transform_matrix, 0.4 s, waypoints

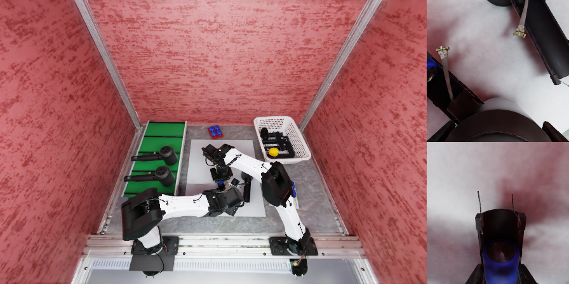R 293 14 59, -2 1 -100, 27 -96 -2, 28. L 189 -23 67, 48 -31 -82, -57 -82 -2, 74. Camera -119 57 893, 63 0 -78, 0 -100 1
right matrix: 0.963 0.268 -0.017 0.293 0.268 -0.963 0.013 0.014 -0.013 -0.017 -1.000 0.059; gripper: 0.028
left matrix: 0.672 -0.568 0.476 0.189 -0.474 -0.823 -0.312 -0.023 0.569 -0.016 -0.822 0.067; gripper: 0.074

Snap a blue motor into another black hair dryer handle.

right matrix: 0.960 0.279 -0.028 0.288 0.279 -0.960 -0.009 0.009 -0.029 0.000 -1.000 0.077; gripper: 0.045
left matrix: 0.662 -0.588 0.464 0.187 -0.492 -0.808 -0.324 -0.022 0.565 -0.014 -0.825 0.077; gripper: 0.091
